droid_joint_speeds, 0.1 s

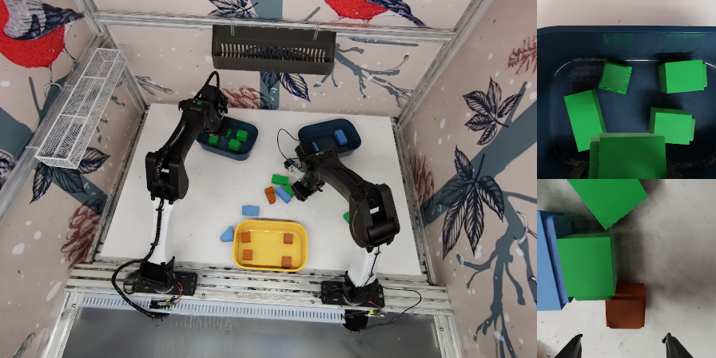R joints 25 108 79 -54 -3 -20, 336 -145 51, 7 7 -100, 70 -72 -1, 55. L joints -11 139 133 -60 2 5, 556 191 100, 38 -10 -92, -28 -96 -2, 46. Camera -121 -16 978, 48 1 -88, 6 -100 2

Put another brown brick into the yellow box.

[-0.01, 0.07, -0.12, 0.19, 0.00, 0.00, 0.40, -0.02, 0.07, -0.31, 0.35, -0.04, -0.04, 0.99]
